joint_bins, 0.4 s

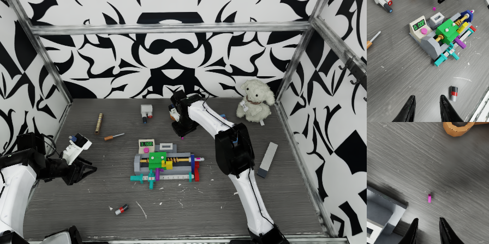R joints 29 139 125 -63 1 -4, 468 -53 67, 21 10 -97, 53 -84 3, 27. L joints 21 63 52 -60 41 52, 237 271 183, 42 -56 -72, -68 -72 16, 29. Camera -130 -47 861, 64 -1 -77, -1 -100 0

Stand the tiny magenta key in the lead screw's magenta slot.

128 129 128 128 129 128 77 144 122 119 136 143 148 85
